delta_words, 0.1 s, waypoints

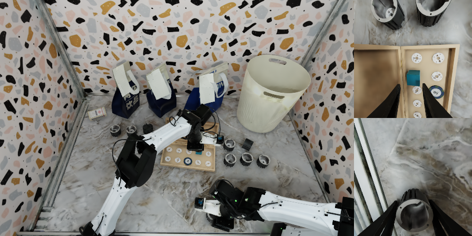R 157 852 212, -31 95 6, 21 1 98, 64. L 114 811 494, 28 95 13, -12 17 -98, 43. Camera 868, 1 78 63, 100 -2 0

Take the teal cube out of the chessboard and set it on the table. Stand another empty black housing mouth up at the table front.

R right 1 up 60 away 5 tipaway 1 open 1 L right 3 up 1 near 1 tipnear 1 tipright 2 close 1
